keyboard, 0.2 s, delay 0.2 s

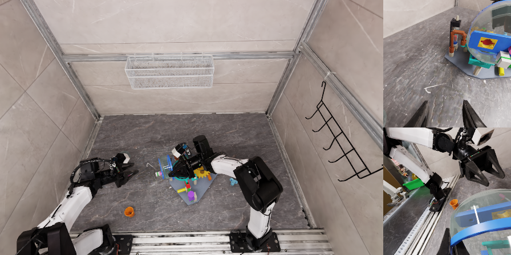R -93 727 340, -90 9 -43, -36 42 84, 5. L -275 760 383, 72 43 55, 61 0 -79, 39. Camera 896, -1 77 64, 100 1 0

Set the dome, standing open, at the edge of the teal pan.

R> a1 r1 s1 l1 x5
